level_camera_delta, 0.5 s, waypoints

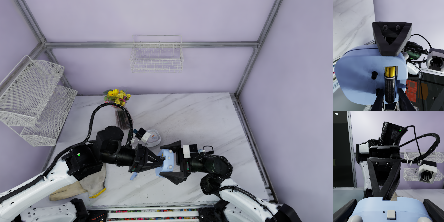R -8 587 253, -96 -27 -1, -1 1 100, 90. L -26 579 239, 93 37 -3, 37 -93 -2, 22. Camera 889, 0 78 63, 100 -1 0

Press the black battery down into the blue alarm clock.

R500498499501500501460 L484498499499500501499
